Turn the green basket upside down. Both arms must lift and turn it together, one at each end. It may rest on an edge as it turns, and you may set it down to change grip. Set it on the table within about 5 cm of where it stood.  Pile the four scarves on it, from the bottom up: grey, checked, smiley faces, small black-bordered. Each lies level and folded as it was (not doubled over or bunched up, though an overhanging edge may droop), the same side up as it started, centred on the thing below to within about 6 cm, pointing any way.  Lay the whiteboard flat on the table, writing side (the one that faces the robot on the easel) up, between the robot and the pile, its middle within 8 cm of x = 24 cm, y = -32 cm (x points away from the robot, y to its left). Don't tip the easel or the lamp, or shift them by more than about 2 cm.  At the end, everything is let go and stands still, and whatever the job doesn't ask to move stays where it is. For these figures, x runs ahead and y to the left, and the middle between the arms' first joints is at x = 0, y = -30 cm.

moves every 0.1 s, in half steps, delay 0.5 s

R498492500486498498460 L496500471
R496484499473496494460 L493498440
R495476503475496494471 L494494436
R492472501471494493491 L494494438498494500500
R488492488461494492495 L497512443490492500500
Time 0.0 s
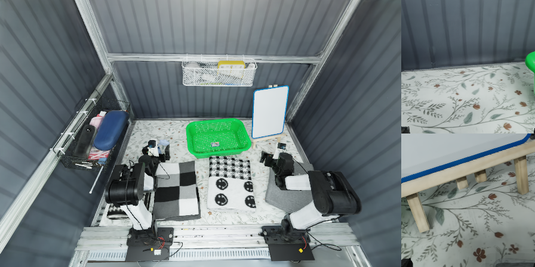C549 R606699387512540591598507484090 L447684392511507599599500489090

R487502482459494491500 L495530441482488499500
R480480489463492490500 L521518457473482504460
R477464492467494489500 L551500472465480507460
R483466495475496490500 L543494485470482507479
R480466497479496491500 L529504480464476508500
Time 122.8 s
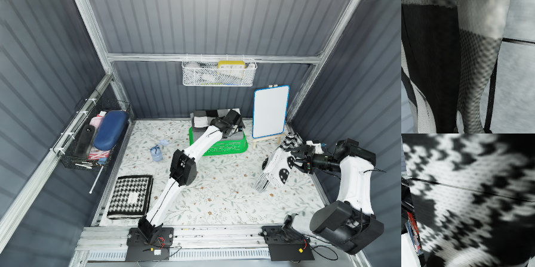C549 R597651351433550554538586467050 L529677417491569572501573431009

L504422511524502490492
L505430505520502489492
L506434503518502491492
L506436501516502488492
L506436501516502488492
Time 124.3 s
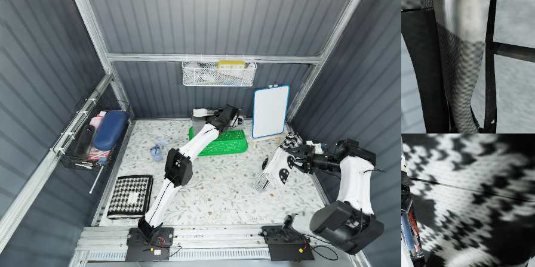C549 R597651351433550554538586467050 L527662423494554584499584446009

hold
hold
L500516486492498499492
L500532472482496497492
L502552460474496498492
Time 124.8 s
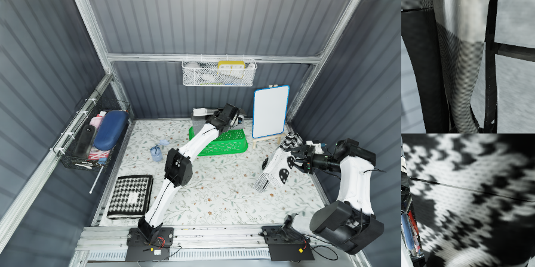C549 R597651351433550554538586467050 L527661423494553585500585447009

L504568452468496499492
L508590451464498500492
L510602451459500502492
L510608461461500502492
L511612467463500504492
L514618478465502507492
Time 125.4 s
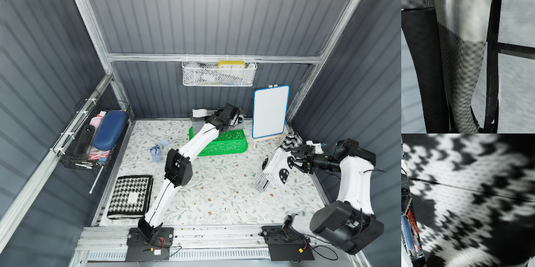C549 R597651351433550554538586467050 L527661420493556583504583444009

L515630482466504509492
L513632484466506511492
L509628483468506513492
L506626485470504513514
L506626485469504515506
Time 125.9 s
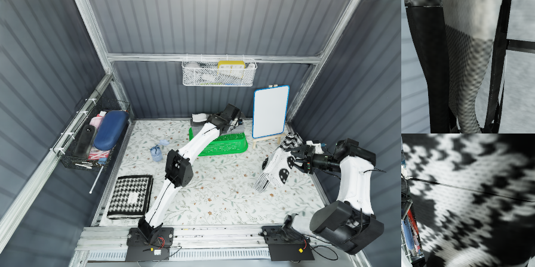C549 R597651351433550554538586467050 L527663416494563577509577437009

L506626485469504515500
L503630482467506519500
L501638480464506521500
L500646478462506522500
L500642478464506523500
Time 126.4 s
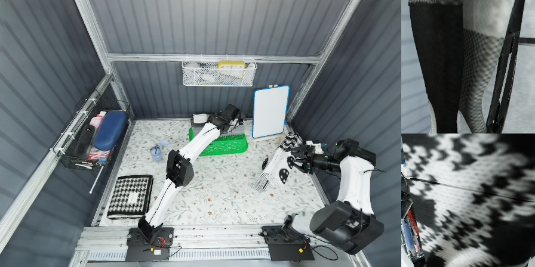C549 R597651351433550554538586467050 L528664416496563577512577437018

L494622475466506523510
L490586474473504520510
L490532476484502514515
L489498478491502509510
L496482475495502507511
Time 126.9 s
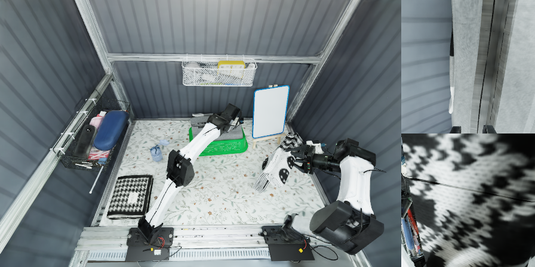C549 R597651351433550554538586467050 L529668417497566575512575435014

L502468476499502504507
L503472478
L499482484
L492490489
L489490492
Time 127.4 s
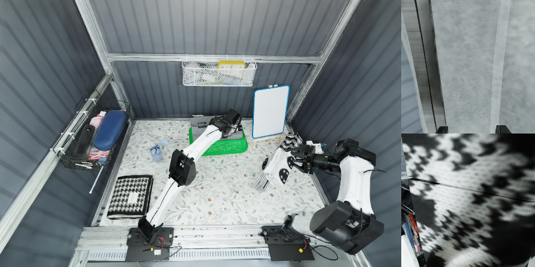C549 R597651351433550554538586467050 L528676414493572569506569428036

L487490492
L489490492
L491488494
L493486495
L494484497
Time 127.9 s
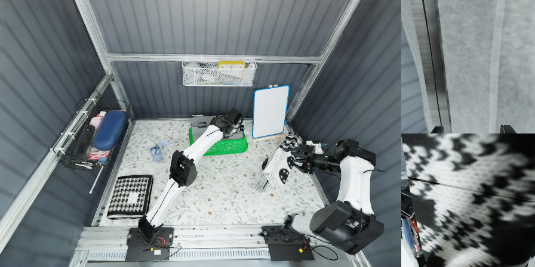C549 R597651351433550554538586467050 L530674412495572570505570429040

L498486500
L500486500
L500486500
L500488500
L500492498
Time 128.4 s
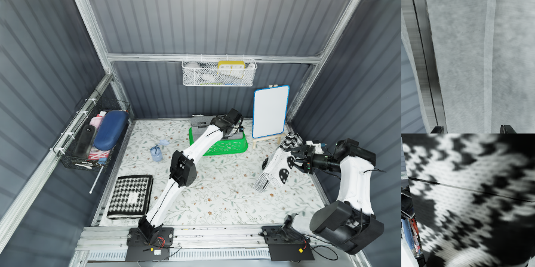C549 R597651351433550554538586467050 L529674411492573568504569427040

L500492500
L500494500
hold
L502504500
L502506500
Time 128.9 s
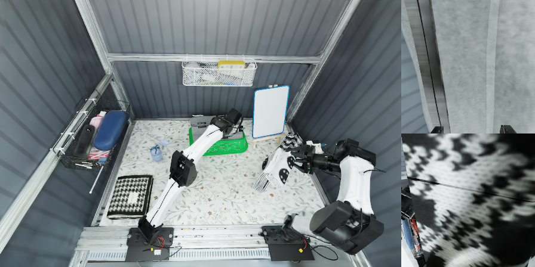C549 R597651351433550554538586467050 L529673412492572569504569428040

L502504500
L502504500
hold
hold
L484488512496496485500
L466478523491492468500
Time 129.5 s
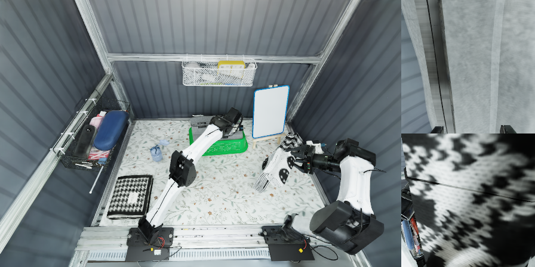C549 R597651351433550554538586467050 L528672411493572569505570428040

L453470529487490455500
L437462539484488447500
L437466537483488443500
L451478531481492440500
L463490527481494440500
L469498528479496440500
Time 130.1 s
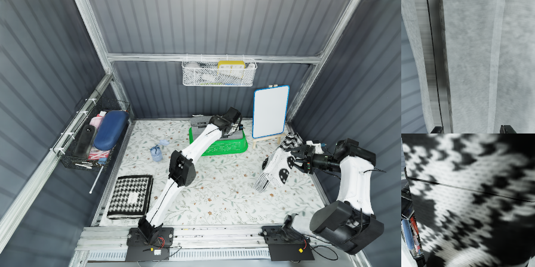C549 R597651351433550554538586467050 L527672412496574568510568427040

L469500531481496438500
L466498535481494438500
L462500536483494439500
L463496539485494439500
L463502539485494441500
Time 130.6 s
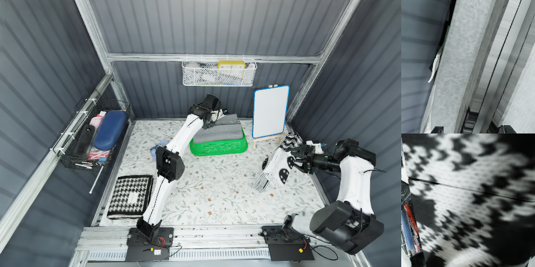C549 R597651351433550554538586467050 L512666421513577562539554425040

L461504538485494441500
L461512540485496441500
L459526542483496441500
L459540544481494442500
L458554548479494444500
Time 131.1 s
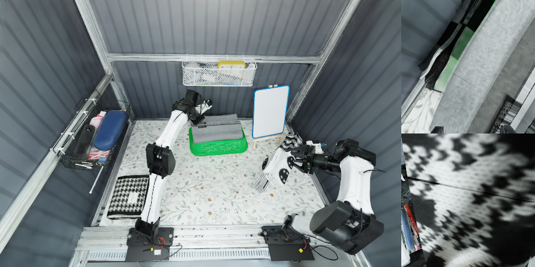C549 R597651351433550554538586467050 L501666428532575557560530426040

L464570549478496448500
L469576544479498454500
L476562537482498459500
L483548530487500466500
L490542525490502472500
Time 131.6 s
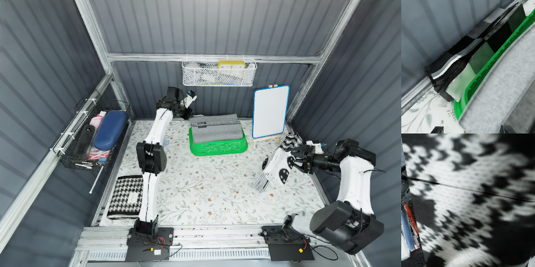C549 R597651351433550554538586467050 L487663437551563559574503433040

L492548523491502478500
L491548521491502482500
L489546518492502485500
L487544518494502485500
L485542518494502485500
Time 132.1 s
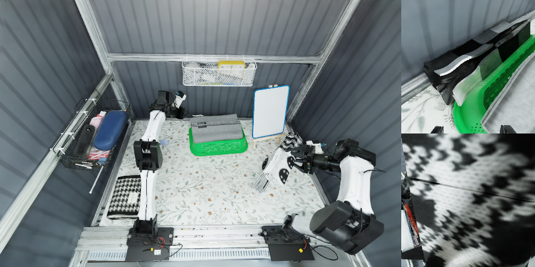C549 R597651351433550554538586467050 L480670443560556557576481438040

L487548516492502485500
L490554513492504489500
L494556509491504491500
L497552508491506493500
L497550506493506493500
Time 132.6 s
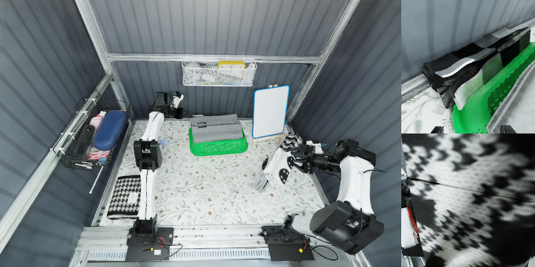C549 R597651351433550554538586467050 L479671445562553558576476440040

L497548506493506495500
L495546503493506495500
L495542503493504495500
L498526502496502497500
hold
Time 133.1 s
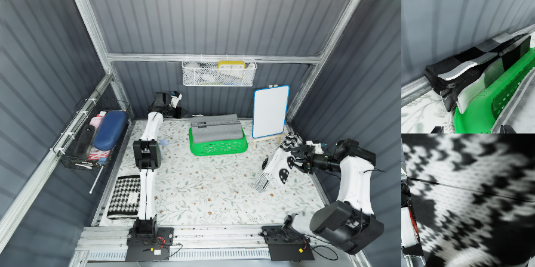C549 R597651351433550554538586467050 L478672446563551558576473441040

L504490499
L502494498
L502494498
L502496498
L502494498
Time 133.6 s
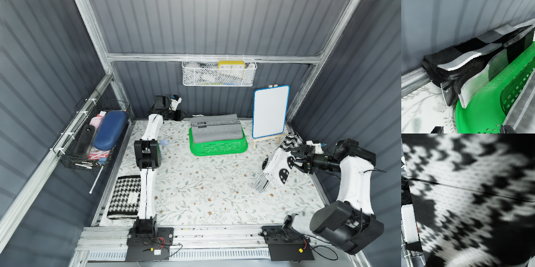C549 R597651351433550554538586467050 L477679447565552555575469441040

L500494498
L500492498
L500492498
L500490498
L500490500
L500488500
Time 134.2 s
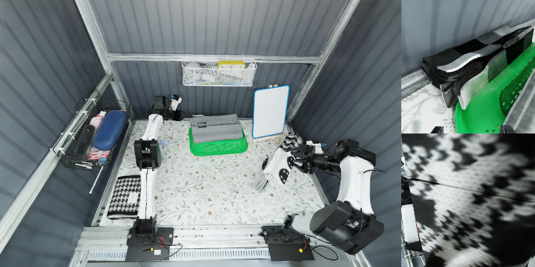C549 R597651351433550554538586467050 L477679447566552555574468441040

L500486500
L490472476498496512540
L479460452497492522540
L472450437493490529531
L475446425497492534511
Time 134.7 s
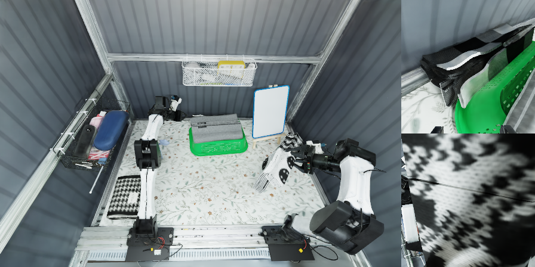C549 R597651351433550554538586467050 L477680447566552555574468441040

L486456423496494536506
L495482418490496535500
L505494418488498535500
L509500416489500533500
L509500416489500531500
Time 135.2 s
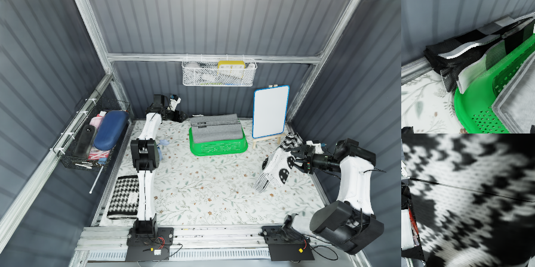C549 R597651351433550554538586467050 L475674440560558556578473444087

L513496417493504529500
L517494418497504530500
L518498422498506528500
L526504423498506526500
L532510428500508524500
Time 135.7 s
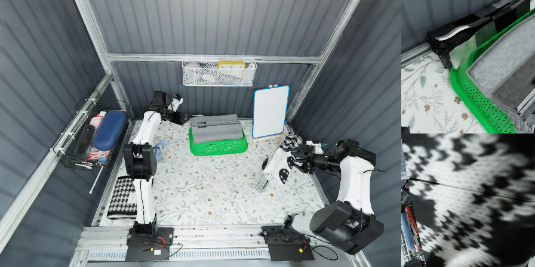C549 R597651351433550554538586467050 L476664423547569554582489443090

L531518432499506522500
L537530443501508518500
L543542456504508513500
L544550466504508511500
L536564488503502505500
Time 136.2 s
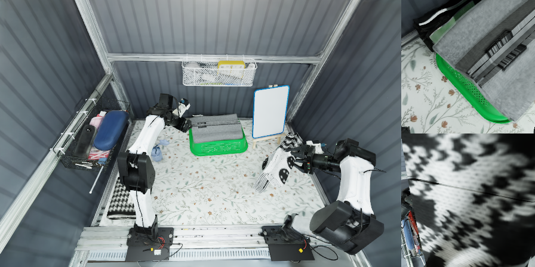C549 R597651351433550554538586467050 L483661406541575552578500438090

L527570508504498501500
L518574517503494496500
L511550520503492496500
L507546521501492496500
L503548521499492496500
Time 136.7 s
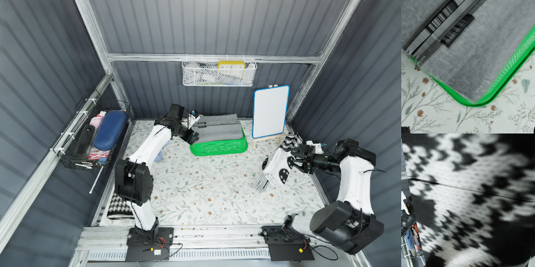C549 R597651351433550554538586467050 L492667395540578548573505432090

L499560516494492497500
L498566514490492498500
L498562514490492498500
L498558512490494498500
L496556510490494498500
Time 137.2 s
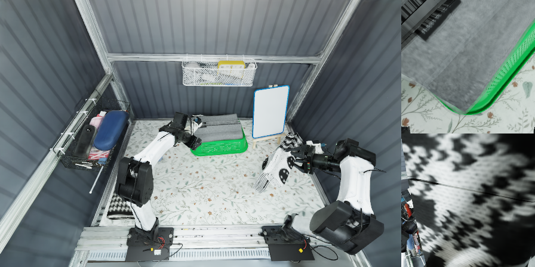C549 R597651351433550554538586467050 L495677395541576550573505432090

L494554509490494498500
L494554509490494498500
L495556507488494498500
L495552505488494498500
L495546505490496498500
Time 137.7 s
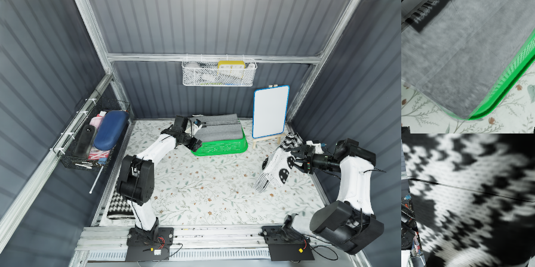C549 R597651351433550554538586467050 L495682396541576550575503433090

L495540503490496498500
L495538503490496500500
L495538503490496500500
L497538504490496500500
L498532502492498501500
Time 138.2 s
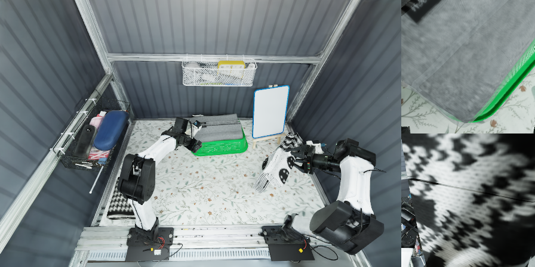C549 R597651351433550554538586467050 L495685397541576550576502435090

L498518500494498499500
L498506500
hold
hold
hold
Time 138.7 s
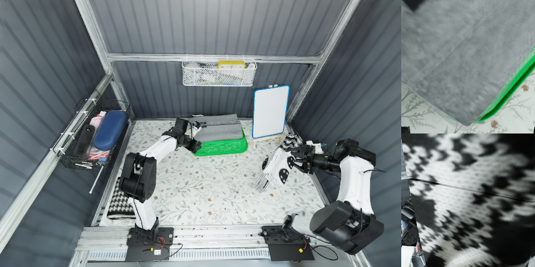C549 R597651351433550554538586467050 L495688397541577549576501435090

hold
L508510511502500500500
L515518523
L515520523
L517518521
L517504523506500499500
L518498525508500499500
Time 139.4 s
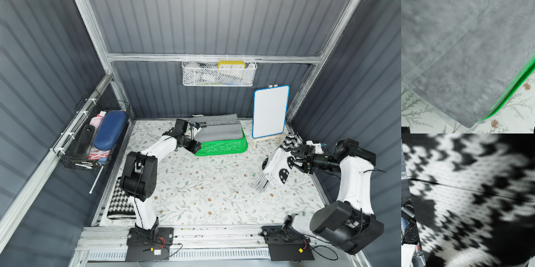C549 R597651351433550554538586467050 L494690397541578548577499436090

L519498523508500499500
L519498521506500501500
L519496519
L519496519
L517496519
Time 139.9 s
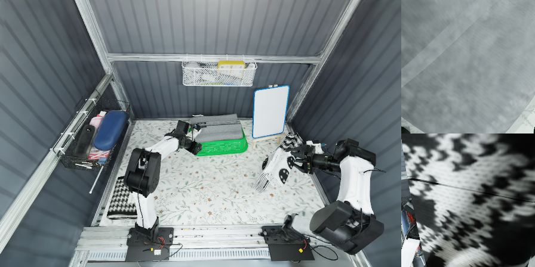C549 R597651351433550554538586467050 L495697400540579546577498437090

L513492518506500501488
L512486516506500501488
L510482516506500501494
L510480514506500501500
L508482513506500501500
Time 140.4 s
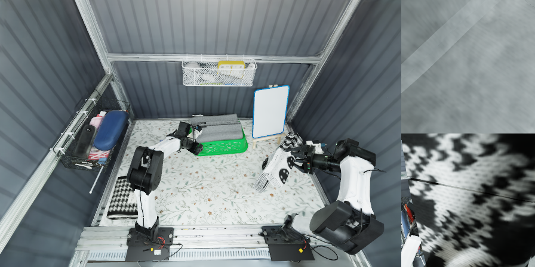C549 R597651351433550554538586467050 L497700401541579546577497436090

L508486511
L507488507504500503477
L503494505502500502477
L500500502502500502488
L498504500
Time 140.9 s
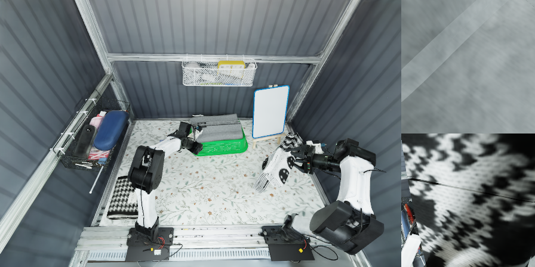C549 R597651351433550554538586467050 L497700402541579546577497436078

L498504500
hold
hold
hold
hold
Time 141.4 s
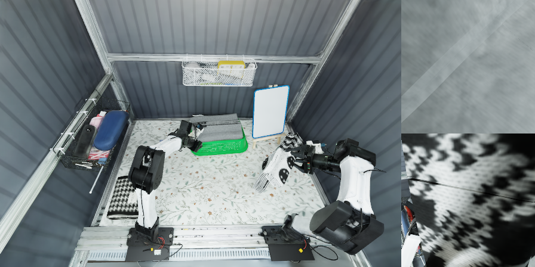C549 R597651351433550554538586467050 L499698403541578548577498436056

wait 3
L498502500500500502534
L498502500500500500534
L504502503500500498518
L507500505503500496500
L511498510505500495500
L509498507505500495500
L510504504503502494500
L508508501
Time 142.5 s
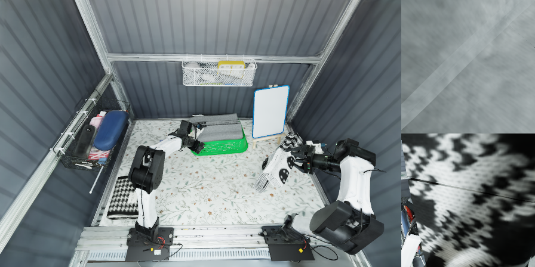C549 R597651351433550554538586467050 L498698404540578549577500437090

L508508499
L507504497
L507500497499500496477
L505498497499500496477
L502498498499500496488
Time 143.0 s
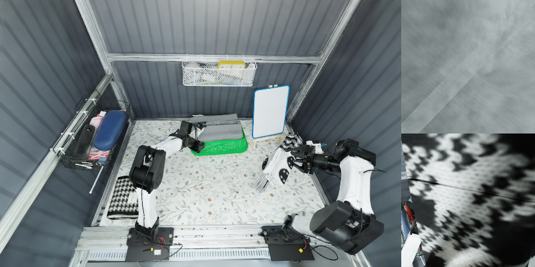C549 R597651351433550554538586467050 L499699405541575551577501437090

hold
hold
hold
hold
L503498496
